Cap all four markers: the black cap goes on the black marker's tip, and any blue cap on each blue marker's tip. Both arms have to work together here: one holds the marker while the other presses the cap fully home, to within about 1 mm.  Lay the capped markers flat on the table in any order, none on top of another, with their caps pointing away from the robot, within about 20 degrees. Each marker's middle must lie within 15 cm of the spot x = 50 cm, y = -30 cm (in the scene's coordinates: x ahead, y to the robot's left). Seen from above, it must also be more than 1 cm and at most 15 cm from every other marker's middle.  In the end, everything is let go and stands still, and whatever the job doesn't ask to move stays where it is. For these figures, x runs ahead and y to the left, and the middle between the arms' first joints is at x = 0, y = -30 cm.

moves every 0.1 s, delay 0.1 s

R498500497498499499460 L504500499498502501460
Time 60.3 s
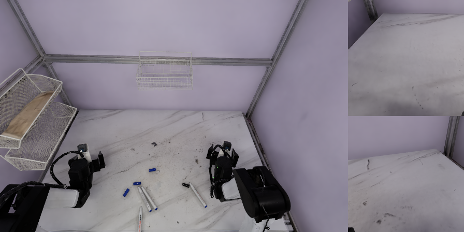C546 R565683373526517595596499474093 L400685361469532590595511529093

R496500494495497499460 L508501499496503502460
R491499487489494498461 L517500498491507504461
R487493482486492497482 L526498498488511505482
R483493478482489496491 L532496498485515507490
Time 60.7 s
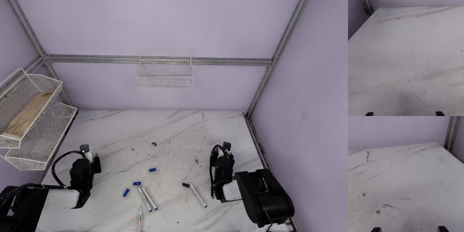C546 R564683370525523594597497475041 L403687360472537589596514525042

R481501475477488495500 L534498498482516508500
R479512471472486494500 L535504495479517509500
R478514470470486494500 L536507493478518509500
R478511471471486494500 L535509491478518509500
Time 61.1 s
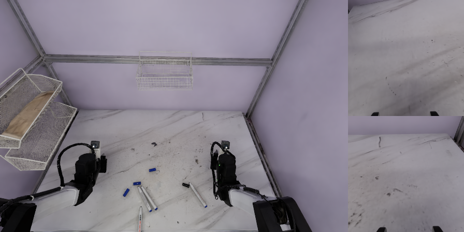C546 R560679363516538591599490487037 L414685360483548586597523507037

R478508470471486495500 L535508490478518509500
R479507468471486495500 L535506490479519509500
R480506466471486495500 L535504490479519509500
R480505465472486495500 L534505489479519510500
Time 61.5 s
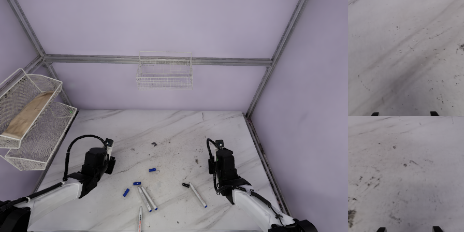C546 R554680356507559580599485503037 L425686358493563578594530484037

R480504463472486495500 L534508488478519510500
R481503462472486495500 L533511486478519510500
R481501462472486495500 L532510485478519510500
R482500462472487495500 L532509485478520509500
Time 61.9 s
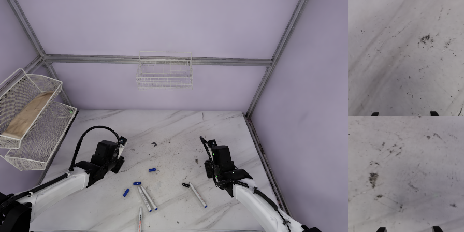C546 R547680348501577564597483519037 L436686357501575566586533461037

R482503460471487495500 L533507486479520509500
R483505458470488495500 L533507485479520509500
R484504457470488495500 L532507484478520509500
R485502457470488495500 L531507483478520509500
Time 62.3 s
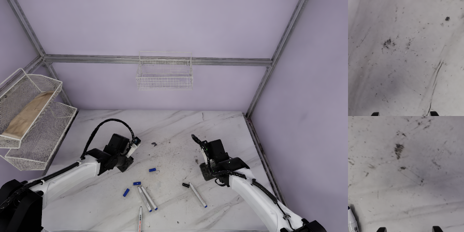C546 R541679340497590543593486534037 L448686356506586551574531440037

R485500457470488495500 L530507482478520510500
R486499457471489495500 L530507480478520510500
R487499456471490495500 L530507479478520510500
R491498461476492496500 L528506479478520509500
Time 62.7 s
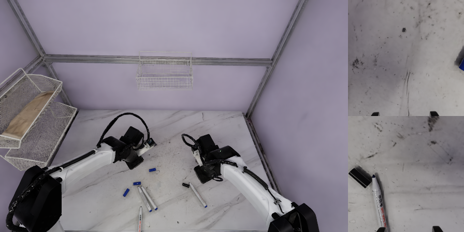C546 R535679332498598520588492547037 L459687355507594535558525422037

R495498467480494496500 L524506479479518509500
R499497474485496497500 L516505479481515508500
R500497480489497498500 L511505479483512507500
R501497484492498499500 L508504479484510506500
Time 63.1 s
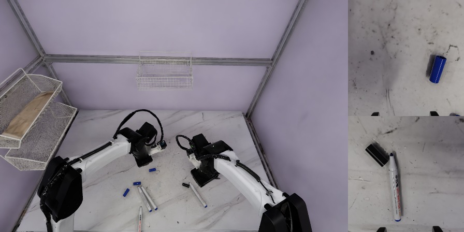C546 R533679326500600506586497552037 L469687354505598520542516411037

R501497487494498499500 L507503482486509506500
R501497489495498499500 L507503483487508505500
R500497489495498499500 L505504483488507505500
R500497490495498499500 L502503485490505504500
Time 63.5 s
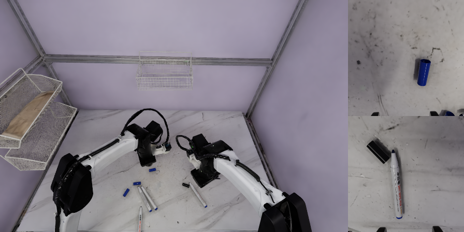C546 R533679325500600504586498552037 L473688352503599512534510407037

R500497490495498499500 L502503485490505504500
R500497490495498499500 L503503486490505504500
R500497490495498499500 L505502487491505504500
R500497490495498499500 L502503487491504503500
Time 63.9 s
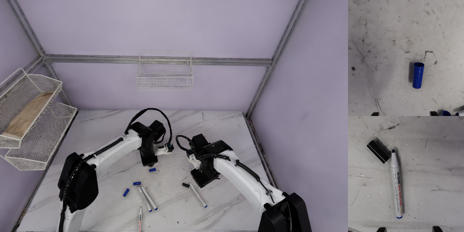C546 R533679325500600504586498552037 L475688352502600508530507405037

R501498491496498499500 L499503486492503503500
R501500493497499499500 L496502488493502503500
R501500495 L497502489494501502500
R501500497 L497502490494501502500
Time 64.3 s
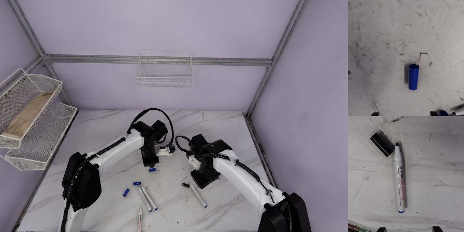C546 R533678323500600501585499553037 L476688351501600506528505404037

L497503490495501502500
L497503490495501502500
L497503490495501502500
L497503490495501502500
L497503491495501502500
L498503491495501502500
L499502493496501501500
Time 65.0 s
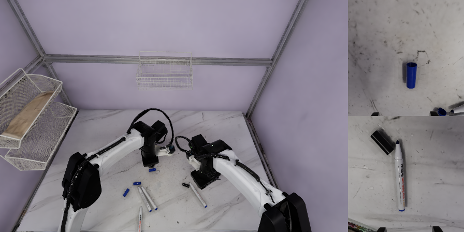C546 R533678323501600500585499553037 L475688350501600504528504404037

L499502495497500501500
L500501496
L500501496
L500501496
L500501496
L499501496
L499501496
L500501497
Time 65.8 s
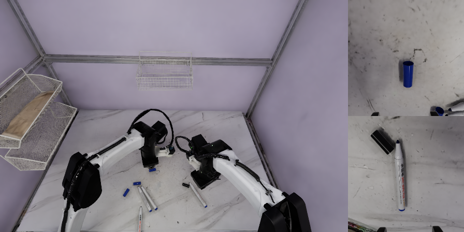C546 R533678323501600500585499553037 L475688349500600503527503404037

L500501497
L500501497
L500501498
L500501498
L500501498
R499507500502500502504 L499506498499500498504
R498513500504500503500 L498511498499500495500
R496527500509499506500 L496522498501500491500
R493535503514499509500 L496524499503500487500
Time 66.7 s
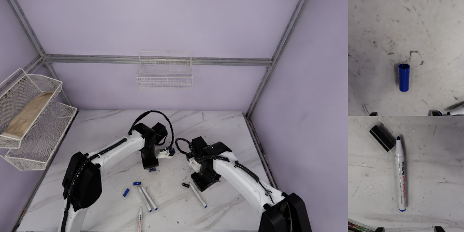C546 R534681321500600499585500553040 L475692347501600500527500404040

R491528507514499509500 L499511506506500486500
R487526513516499510500 L505503514509500486500
R484523518517499510500 L508500515510500487500
R486524515516499509500 L506503509508500490500
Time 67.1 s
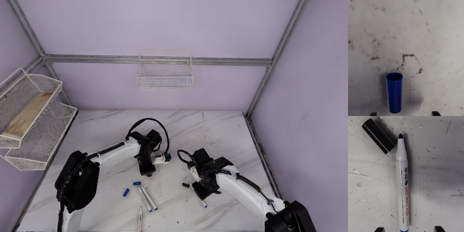C546 R534692319495600507584500554040 L473701346509600500527497404040

R488520515513500508500 L503504507506500492500
R488515516512500507500 L503502509505500494500
R489512515510501507500 L503500509505500495500
R491507513508501505500 L501501506503500496500
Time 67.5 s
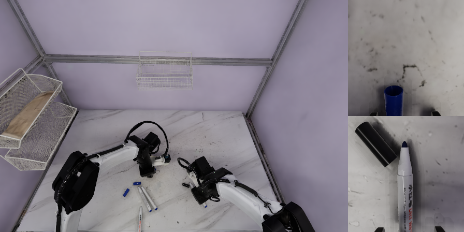C546 R532700319490598515584500555040 L474704346513599502527499404040

R492506511506501504500 L499502503502500497500
R493506510505501503500 L498503502
R495509507504501503500 L497504501
R496511505503501502500 L497505500
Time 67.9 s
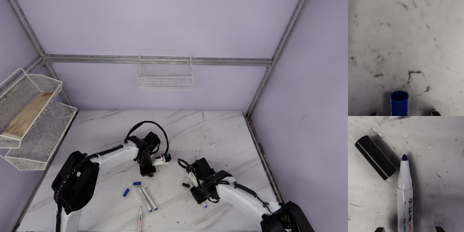C546 R531702321488597519584500555040 L475705347515599504526500403040

R496511505 L497505500
R496510506 L497505500
R496508506 L497505500
R496505505 L496505500
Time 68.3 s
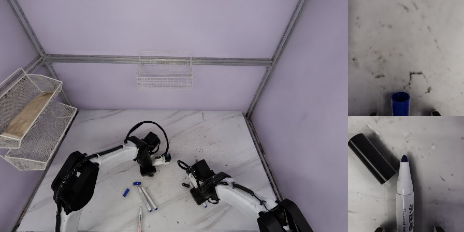C546 R531704321488597519584500555040 L475705348515599505526501403040

R497505504 L496505499
R498505503 L496505499
R498505502 L496505499
R498505502 L496505499
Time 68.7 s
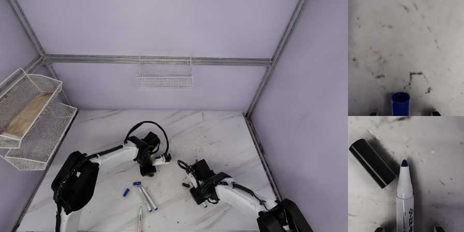C546 R531704322487597520584500555040 L475705348515599505526501403040

R498505502 L496505499
R498505502 L496505499
R498505502 L496505499
R499505502 L496505499
R499505501 L496505499
R499505500 L496505499
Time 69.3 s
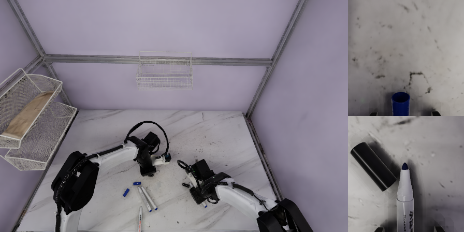C546 R530704322486597521583500555040 L475705348515599505526501403040

R499505500 L496505499
R499506500 L498502499500500500460
R500507500 L499500500500500500460
R500508500 L498500499500500500481
R500509500 L498500500500500500489
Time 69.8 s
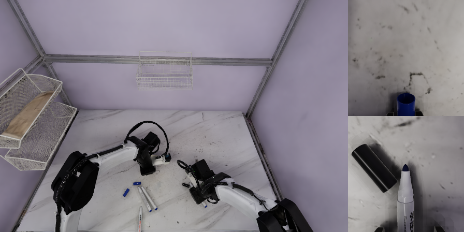C546 R530704322486597522583500555040 L475705348516599505526501403013

R500509499 L498500500500500500489
R501509499 L498500500500500500489
R501509498 L498492500
R501509498 L498484500
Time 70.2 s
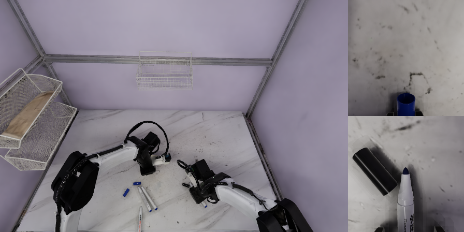C546 R530704323485596522583500555040 L475705348516599505526501403013

R501509498 L499472501501501499490
R502509498 L501462504504502497490
R502509498 L501461505505503497490
R502509497 L501461507509506493490
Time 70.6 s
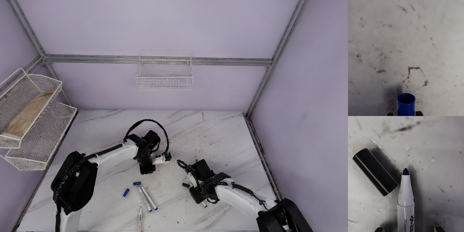C546 R530704323485596522583500555040 L475701348515599504525500403013

R502509497 L502464509513509491490
R502509497 L502469511517512488490
R502509497 L502476512519514488490
R502509497 L504482512515511490490
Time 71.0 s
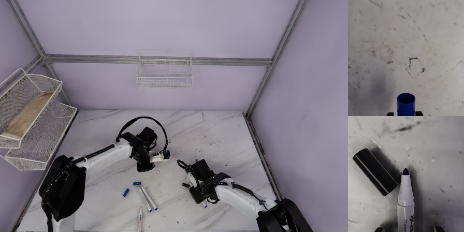C546 R530704323485596522583500555040 L474694348522597511517508402013

R502509497 L507483515516511490490
R502509497 L508482516517511490490
R502509497 L505482514517510490490
R502509497 L506478516518510489490
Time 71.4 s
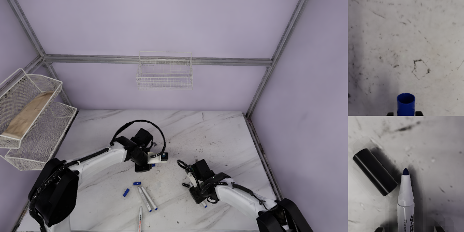C546 R530704323485596522583500555040 L475693350529594518507517402013

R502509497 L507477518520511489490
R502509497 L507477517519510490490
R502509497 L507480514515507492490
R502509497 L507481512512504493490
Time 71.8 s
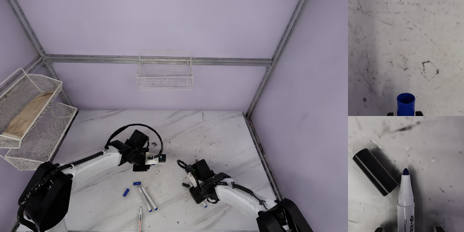C546 R530704323485596522583500555040 L475691352536589526499529404012

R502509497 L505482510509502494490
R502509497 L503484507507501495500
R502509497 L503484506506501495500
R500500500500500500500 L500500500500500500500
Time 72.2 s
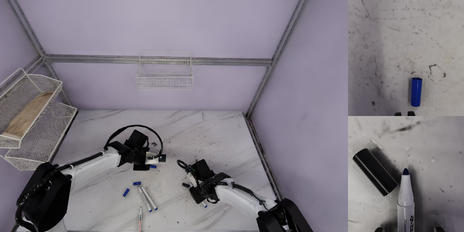C546 R530704323485596522583500555040 L476691353538588529497533406000

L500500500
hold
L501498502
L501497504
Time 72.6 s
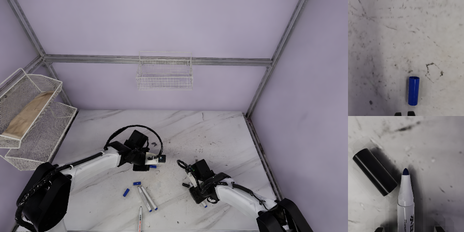C546 R530704323485596522583500555040 L475691352538588528496532405000

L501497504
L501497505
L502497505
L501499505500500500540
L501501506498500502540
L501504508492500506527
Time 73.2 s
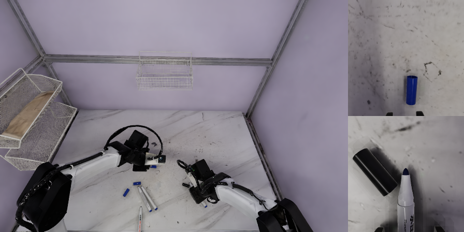C546 R530704323485596522583500555040 L475692352537589527496530405026

L501506509488500509500
L498509508484500512500
L494514502481500514500
L490518498482500514500
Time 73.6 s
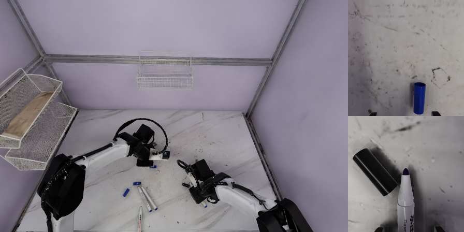C546 R530704323485596522583500555040 L478694356530594516493519402040

L488518495485500512500
L487514493489500509500
L489510495494500506500
L492507499497499504500
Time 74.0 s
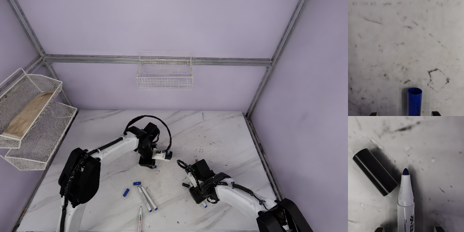C546 R530704323485596522583500555040 L477700355521598502491503400040

L494507502
L495509503
L495508504
L495508504
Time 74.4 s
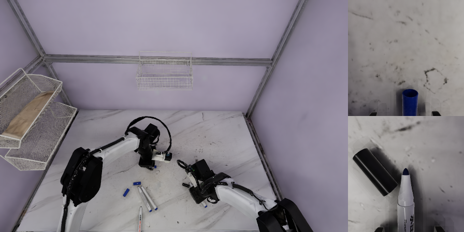C546 R530704323485596522583500555040 L476702355519598499491501400040

L495510504
L495510503
L494510502
L494509501
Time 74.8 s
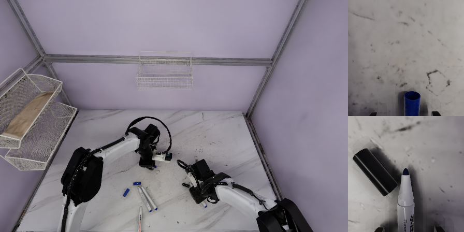C546 R530704323485596522583500555040 L476702355519598500491502400040

L494507501
L494507501
L493507501
L493507501
L493507501
L494507500
L494507501
L495506500
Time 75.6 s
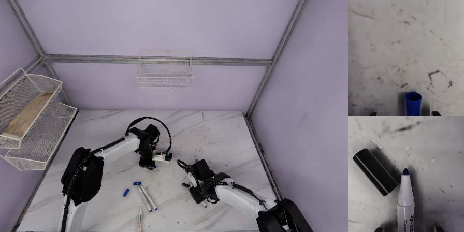C546 R530704323485596522583500555040 L476703355519598500491502400040

L495505501
L496504501
L496504500
L496504500
L496504500
L496504500
L496503500
L497503501
L498502501
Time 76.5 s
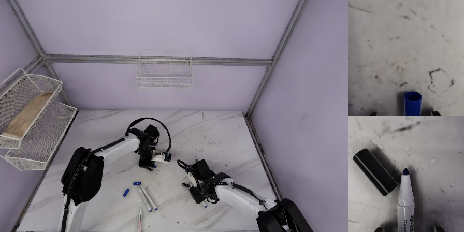C546 R530704323485596522583500555040 L475704355518598500492501400040

hold
hold
R500500500500500500460 L499500501501500500460
R500500500500500500460 L500500502501500499460
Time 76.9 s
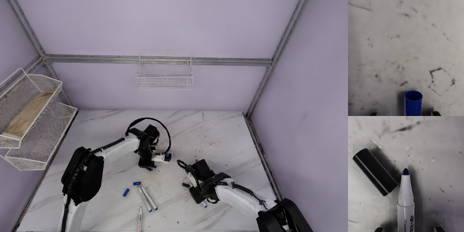C546 R530704323485596523583500555029 L475704355518598500492501400030

R500500500500500500482 L500500501501500500481
R501500500500500500489 L500500501501500500489
R501500500500500500489 L500499501501500500489
R501500500500500500489 L500499501501500500489
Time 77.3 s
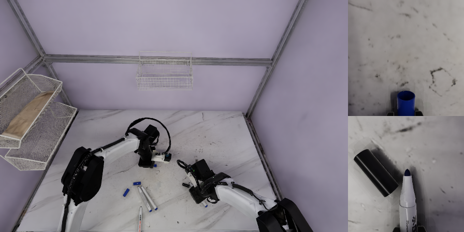C546 R530704323485596522583500555012 L475704355518598500492501400012

R501493500 L500492501
R501485500 L500484501
R497471503498499501490 L500473502503501497490
R493456506497498503490 L501461505507503495490
R482452517495495508490 L503458508513505491490
R476456519492493511490 L505456509518507487490
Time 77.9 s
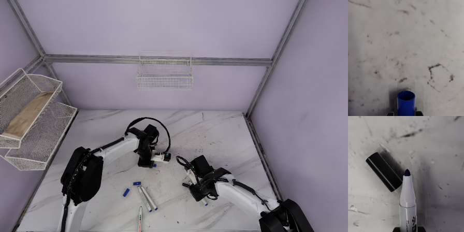C546 R528698324484597519583502556012 L474702355518598501491502400013

R483474510491493508490 L505466507515506489490
R480484508488492509490 L509472510517508487490
R476485510486490511490 L512476514519509486490
R477484513490492511490 L510479510516508487490
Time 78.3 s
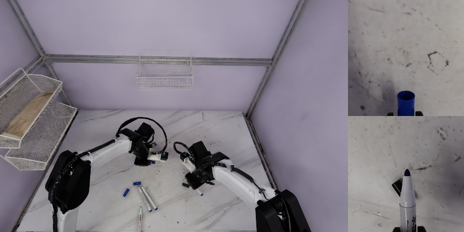C546 R522690330475596510579514560012 L473697356525596511486515402013

R473481517491492514490 L512472515520508486490
R471481514489491515490 L515468518523509484490
R475483514491493514490 L513470514520508486490
R473483515490493515490 L514468516522509486490
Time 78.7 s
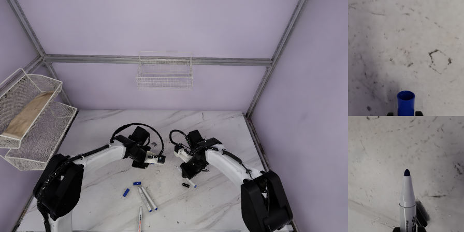C546 R513687337465593498573529562012 L473697356533592520481528406013

R471481513489493517490 L515466518525510485490
R472480515490493516490 L514466517527511485490
R477483511492494514490 L515463519530512484490
R488486501494496510490 L516460521532512484490
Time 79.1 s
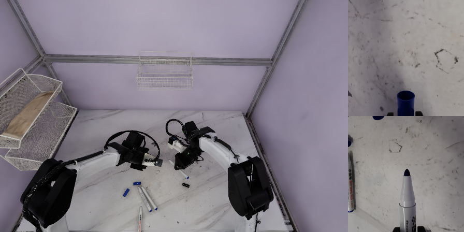C546 R505685344453588489565543563012 L473695357542585532476544413013

R493487497496498507490 L517458522533512484490
R497488496498498505490 L517456522534512485490
R498489499499499504490 L517454522535511485490
R498490499499499504490 L516453520536511486490
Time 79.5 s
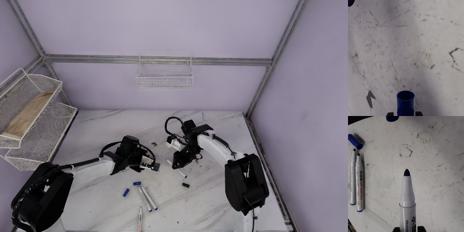C546 R503685344450585484562548562012 L474694360552573544473563427013

R498490500500499504490 L515452520536511486490
R498490501500499504490 L517451517534511487490
R499490501500499504490 L519451514531510488490
R499490501500499503490 L524456507525510490490
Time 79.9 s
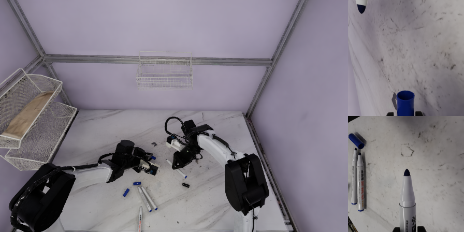C546 R503684344450585484562548562012 L476691363561557555473580446013

R499490501500499503490 L525462501518509491490
R498491501500499503490 L522468499513507492490
R498491501500499503490 L522474495510507493490
R498491501500499503490 L519477495508506494490
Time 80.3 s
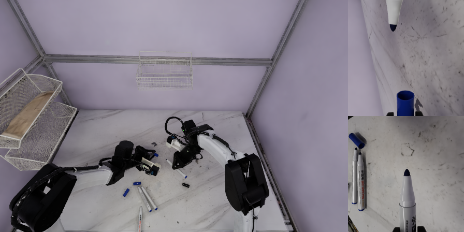C546 R503684344450585484562548562012 L479686364566548558473587458013

R498491501500499503490 L518478495507506495490
R498491501500499503490 L518479495507506495490
R498491501500499503490 L516479496506505495490
R499492501500499503490 L515479496506505495490
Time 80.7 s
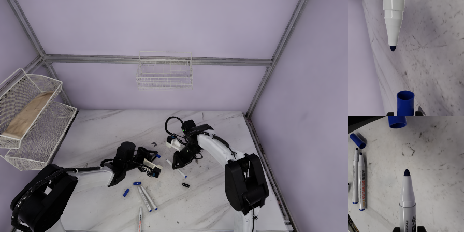C546 R503684344449585483561549562012 L482686362567547557472587460013

R500495500 L515479497506505494490
R500498500 L514479498506504494490
L513479499506504494490
L512480499506504495490
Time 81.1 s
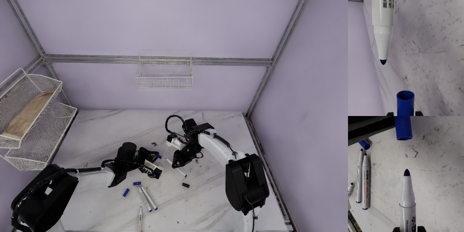C546 R503682344448584483560550563012 L483686361568547556472587461013

L510480500506503495490
L510480500506503495490
L510480500506503495490
L510480500506503495490
L510480500506503495490
L509481500505503495490
